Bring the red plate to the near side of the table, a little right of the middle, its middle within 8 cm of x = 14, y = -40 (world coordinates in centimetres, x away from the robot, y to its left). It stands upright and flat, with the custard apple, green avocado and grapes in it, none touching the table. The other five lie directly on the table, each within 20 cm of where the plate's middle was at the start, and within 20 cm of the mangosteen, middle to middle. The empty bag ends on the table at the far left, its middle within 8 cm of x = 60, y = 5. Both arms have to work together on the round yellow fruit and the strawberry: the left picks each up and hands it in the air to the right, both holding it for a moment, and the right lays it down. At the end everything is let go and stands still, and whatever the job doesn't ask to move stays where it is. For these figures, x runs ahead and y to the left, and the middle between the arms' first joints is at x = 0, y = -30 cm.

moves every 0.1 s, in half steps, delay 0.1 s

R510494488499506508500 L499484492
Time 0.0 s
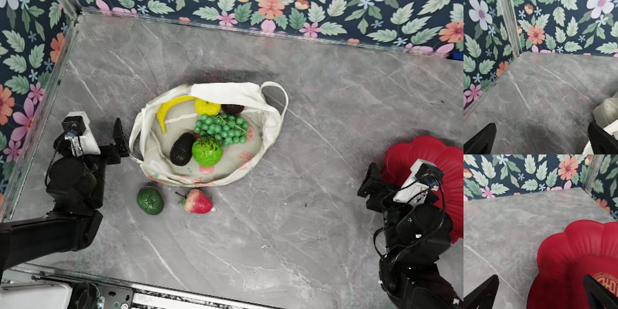C573 R588663290524541588596505471094 L420658317485524596599507513093

R521490476501512516500 L498468486
R546472444500526538488 L509442468497510505500
R564464417499538559488 L523428452493522509500
R569466390496546578483 L547460442479548520500
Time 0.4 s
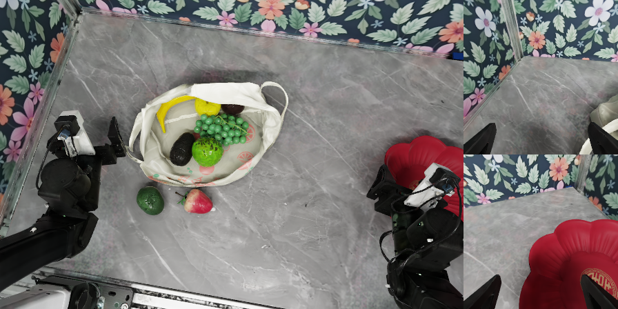C573 R593658286528541587592514463086 L420650315487522597599507512093

R557484377490548591489 L567506439465568532500
R538500374488548601484 L582552440450584541500
R524506373489546607490 L596558440448592545500
R504528372489546609485 L604538439454600542495
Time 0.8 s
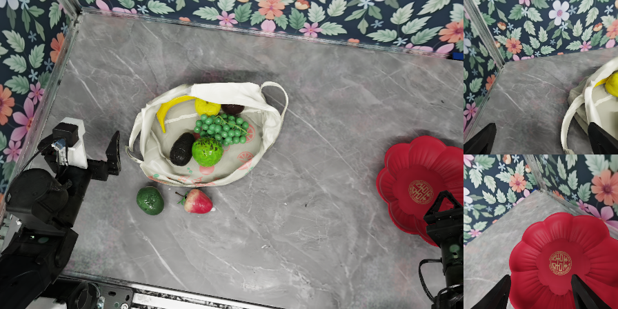C573 R609648267537549579566545440065 L427646306511532594596520482093

R490544374491544609490 L607522434460602541495
R471564395496538602487 L602518429462602539495
R466570412501536593492 L599520423464602538500
R465568459503522568494 L598524419461602537500
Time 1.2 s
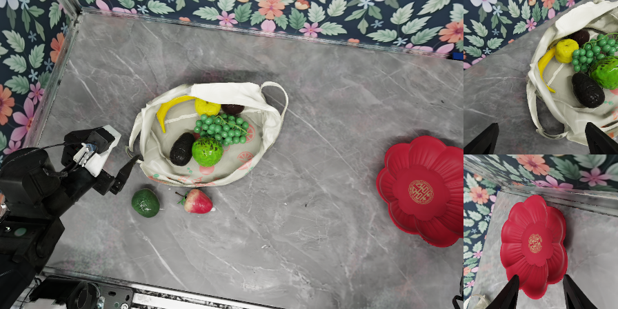C573 R615653247532567567518565426048 L441648300541554573573529438088

R471564495506510548500 L597524413461602537500
R474554516504502528500 L593518410463600536500
R485536523505500515500 L587514409465598534500
R495510521507498503500 L579512410465596534495
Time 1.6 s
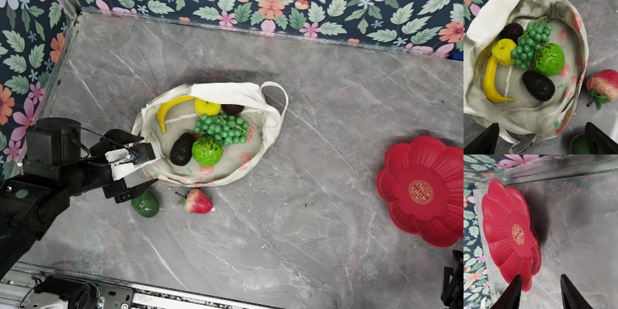C573 R611664243519575564495566425044 L456651291556574537528525407087

R505498515506500499500 L573510411465594534495
R501500508 L558512418467586532500
R497502505 L542514424468576529500
R494504503 L524530435475552522500
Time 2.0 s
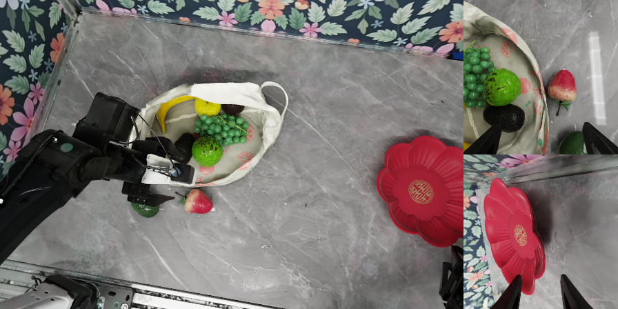C573 R612664245520573565495567426044 L470653282551586499480511403083

R492506503 L518542446482532515500
R492506501 L508538460489516508500
R494504501 L501534471491508506500
L499524482492504503500
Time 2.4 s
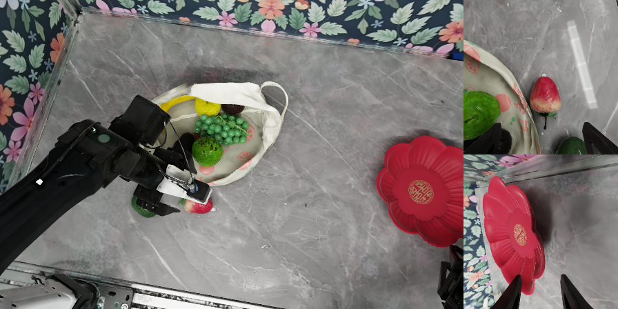C573 R611665245519573565494567426044 L474658276543589485463502407083

L500514490494504501500
L500508490494504501500
L500506488494502501500
L498504486494502501500
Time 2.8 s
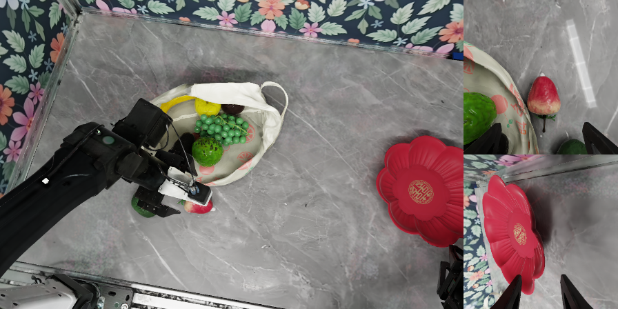C573 R611665245519573566494568427044 L474660276542589484462502408083

L498504486494502501500
L498504486494502501500
L500502490
L501502492
L501502494
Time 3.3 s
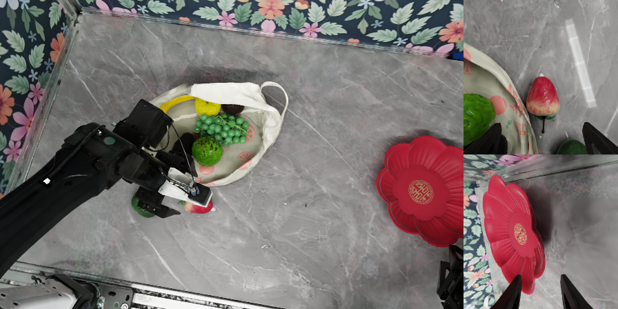C573 R611665246519573566494568427044 L474660276542589484461502408083

L499500494
L499500496
L499498496
hold
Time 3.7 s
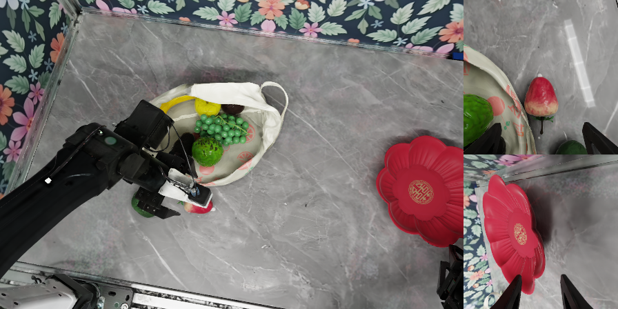C573 R611665246519573566494568427044 L474660275542589483461501408083

hold
hold
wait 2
R502514514 L504516499
R502530528 L508532499
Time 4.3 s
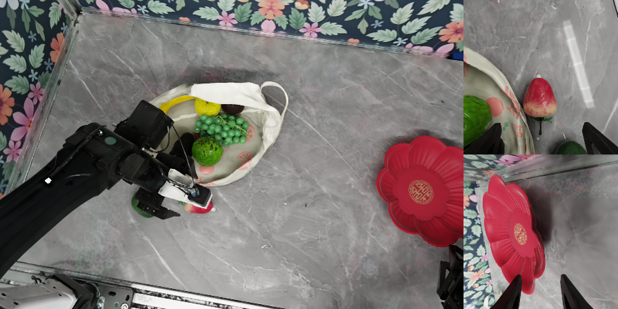C573 R611665246519573566495568427044 L474660275542589482461500408083

R507548545 L516564499
R521554553501504496500 L525584504
R532538548503508491500 L528586508504498497500
R539518538506510487500 L529574516507496495500
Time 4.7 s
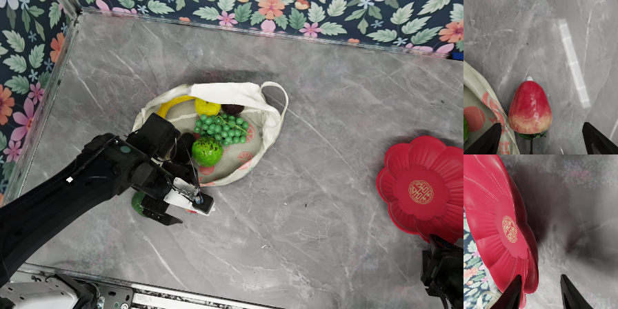C573 R607675252511575565494566425044 L474671271540589478459495409083

R539496526508510485500 L528548522511494494500
R533490515506510487500 L524530522511496494500
R523492506502508489500 L520514521511496494500
R516498501499506494500 L513506518508496497500
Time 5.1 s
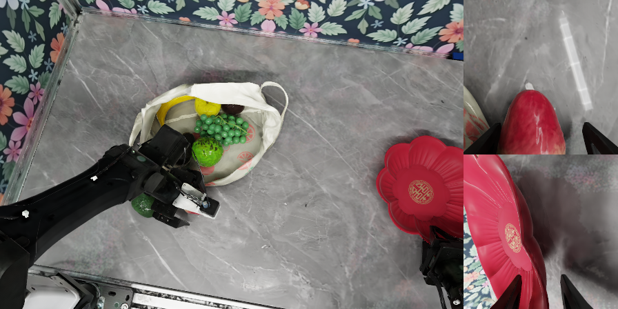C573 R610676256515573567495568427044 L476680271541589479460497409083

R512500498499506496500 L508504513506496497500
R512502496497506496500 L508502511
R510502496497504496460 L506502509
R508500497498502498460 L506500509
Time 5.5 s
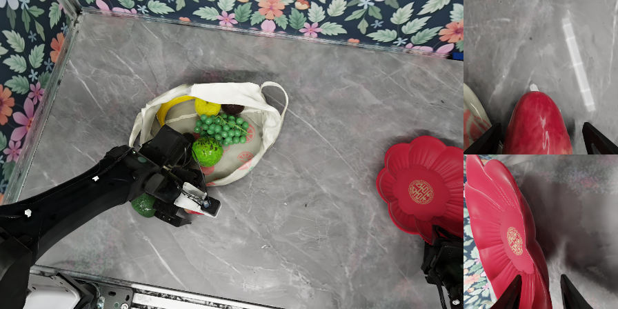C573 R611676256517572567495568427034 L477680272542589480460498408083

R504500499500502498476 L505502507
R502500500500500500494 L503502504
R500500500500500500495
R500500500500500500495
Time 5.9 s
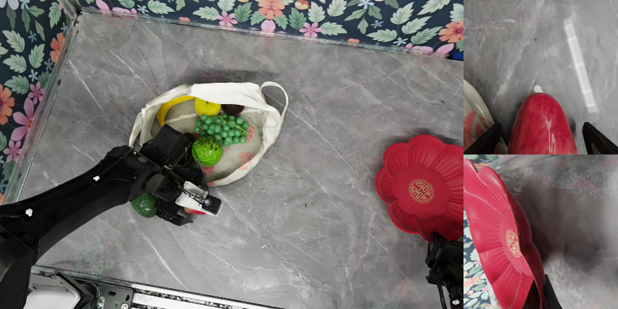C573 R612676256518572566495568427006 L478680273543589482461499408083

L498500500500500502460
L498500500500500502460
L498500500500500502460
L498500500500500502460
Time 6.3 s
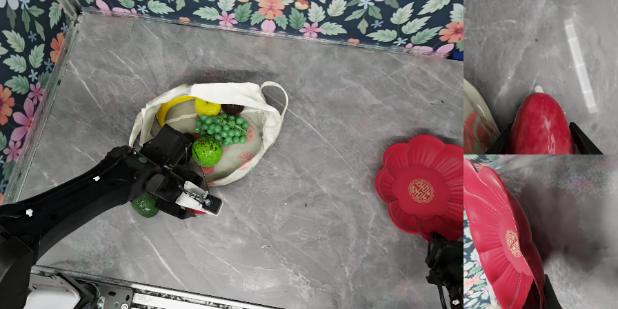C573 R612676256518572566495568427006 L478680273543589482461500408054

L498500500500500502460
L498500500500500502460
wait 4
R500484498 L503482504
R500468498 L507466505
R498418498 L516418510
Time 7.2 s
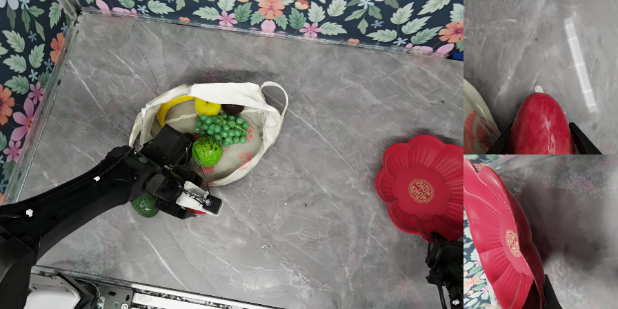C573 R612676256518572566495568427006 L478680273542589482461500408054

R500370502 L525374514
R462368514504474497495 L549346525504504477490
R416398518502448500495 L561344525503508459490
R356462511495422507495 L579364528500516435490
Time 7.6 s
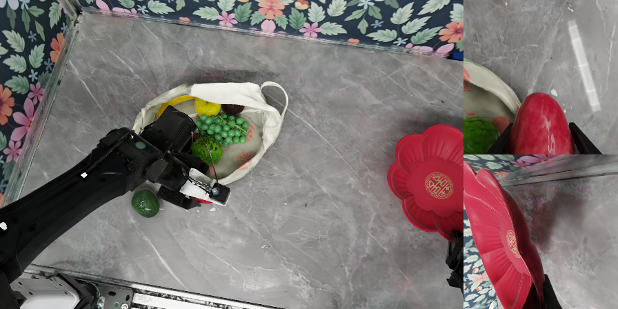C573 R613660257521572567497569427006 L482667278543589485461503408053

R321496509493404509495 L598378533499524417490
R317496497501396506495 L610384543503528404490
R326488490507394505495 L620384556508530397490
R337488472509392505495 L614386555510528399490
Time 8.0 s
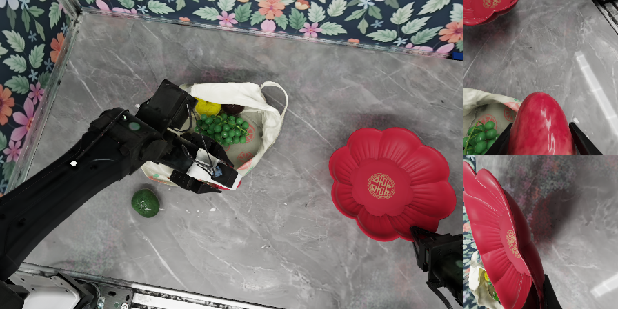C573 R588659258487576564530564429005 L497650283569569480457517411053

R341490457509392507495 L604380554513528403490
R351490443509392507495 L585386547513524415490
R360488434509392509495 L569394541513520427490
R381488430510400511495 L547410529511516444490
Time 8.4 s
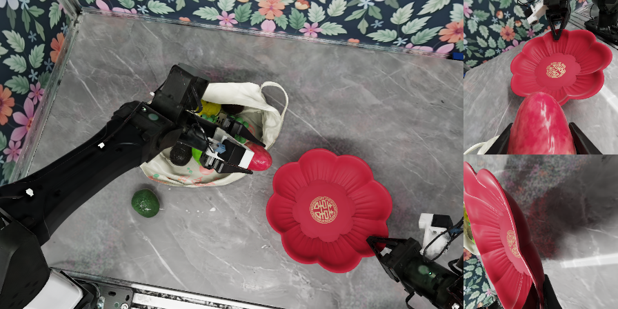C573 R566661251457577548562563453005 L512640291589538474460536416053

R400486431508410513495 L533424519511514456490
R424490445510430513495 L518442511509512468490
R438498457510444513495 L509458507509508478490
R455516473510464515495 L503470504506506485490
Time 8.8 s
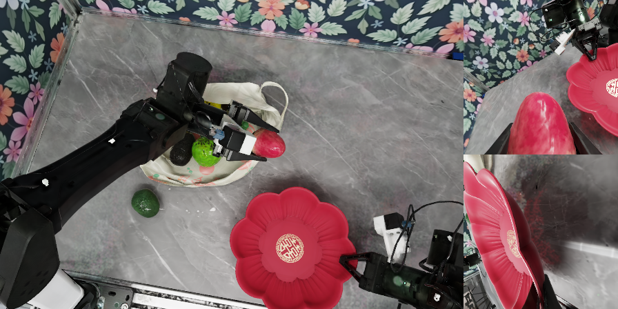C573 R554664242442577525576563483005 L517633295593523472464545418053

R464536479506480515495 L500476502504506489490
R472546488505490515495 L498482500505506491490
R478544502506494513495 L498484500505506491490
R482528511510496513495 L498486500505504493490
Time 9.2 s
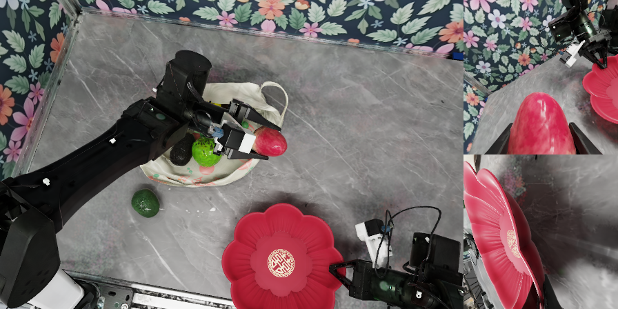C573 R551672237439577518577563490005 L518631295594520471465546419053

R484516513510498513495 L500490502503502495490
R491508509509498507495 L500494502
R495502505505498503495 L500496502
R496500503
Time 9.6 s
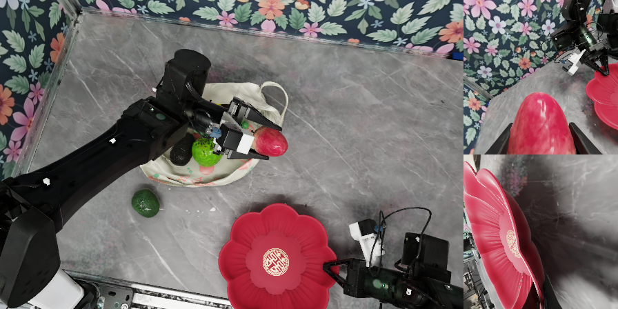C573 R549675238434573519573568492005 L518630294593518470464548420053

hold
R498500502504498501527
R498500502504498501527
R498498500502498502520
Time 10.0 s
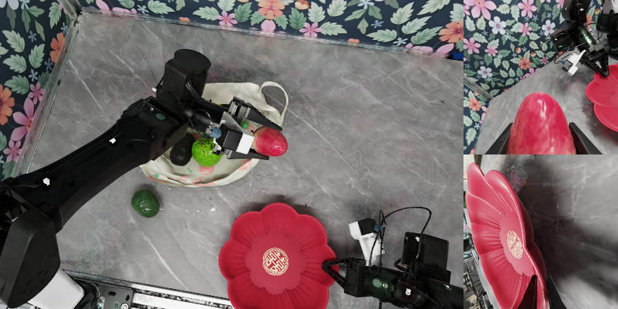C573 R549676239435573520574567493021 L518629294593518469464549420053

R495498495
R495498493
R495498493
R495498493
R495498493
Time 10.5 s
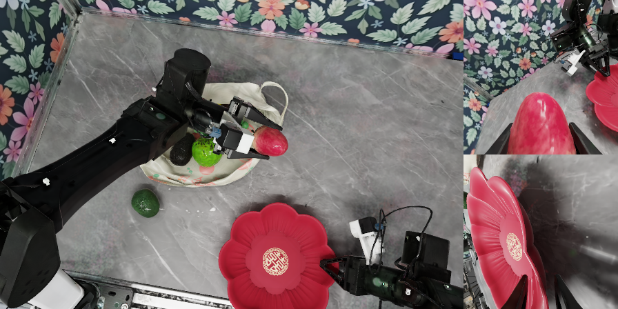C573 R549676240435573521574567495031 L518629294593518470464549420053

R495498495
R495498497
R498498498
hold
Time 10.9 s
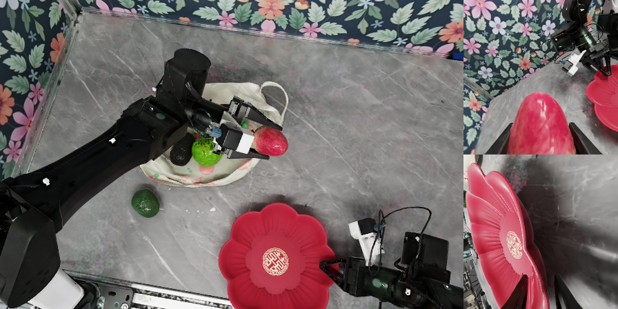C573 R549676239435573520574567494031 L518629294593518470464549420053

hold
hold
hold
hold
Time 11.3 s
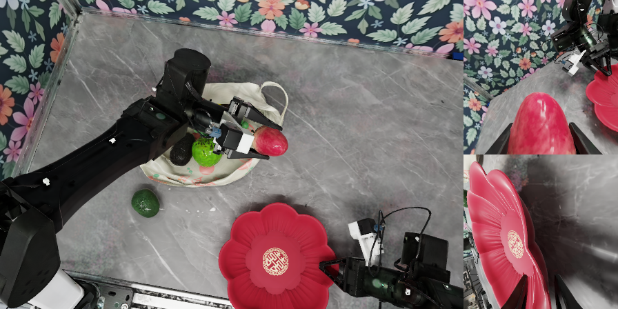C573 R549675239434573520573568494031 L518629294593518470464549420053

hold
R512488498 L514504496
R522476496 L525506494
R552438494 L552510485
R574406494 L575514478
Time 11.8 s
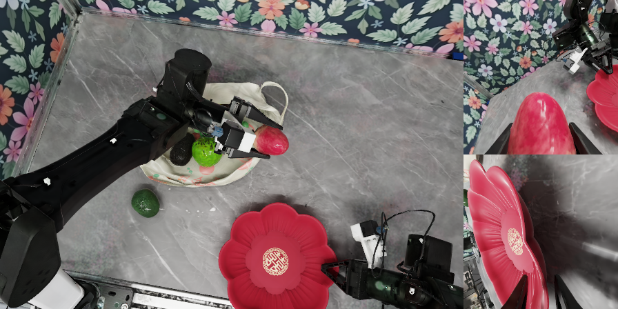C573 R551674238434572520573568492031 L519630295594519471465547419053

R549380525512498498514 L581512473
R505374542518496499514 L573506478
R458376568524498500522 L551498490505498495490
R444374594529512503515 L536494498505498495490
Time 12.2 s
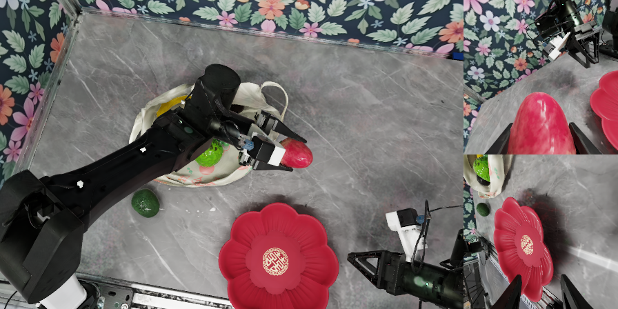C573 R558657245436571528574567498048 L530633290593520468463546419053

R442374615532520507522 L520494501505498495490
R448372632534528509514 L512494500505498495490
R452370643538532508521 L508496499505500495490
R457368649541534505514 L508498497
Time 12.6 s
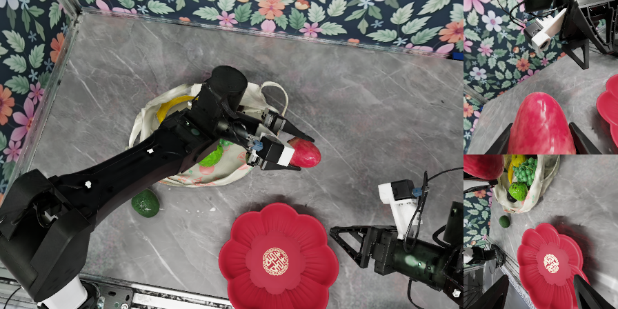C573 R547640258434565538572569507075 L533633290593519470464547419053

R457398649537532502515 L507500495
R457426647533532501508 L507500495
R455470633526528500500 L505502495
R455494621522524500500 L504502497
